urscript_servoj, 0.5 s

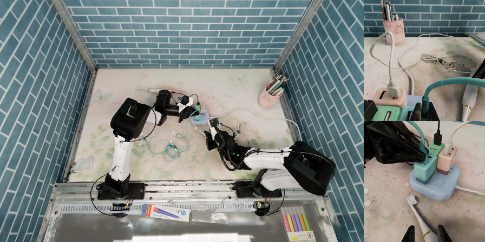R joints 50 76 17 28 23 14, 260 -95 80, 80 35 -49, 40 -92 0, 25. L joints -26 128 63 46 66 16, 359 -43 93, -5 -99 -13, -100 5 1, 8. Camera -157 50 930, 49 -2 -87, -2 -100 1
servoj([0.8747, 1.3350, 0.2900, 0.4916, 0.3962, 0.2392]) # right
rq_move(187) # right
servoj([-0.4485, 2.2316, 1.1011, 0.8104, 1.1462, 0.2820]) # left
rq_move(232) # left

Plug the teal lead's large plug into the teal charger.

rq_move(185) # right
servoj([-0.4454, 2.2293, 1.0955, 0.8058, 1.1404, 0.2814]) # left
rq_move(208) # left
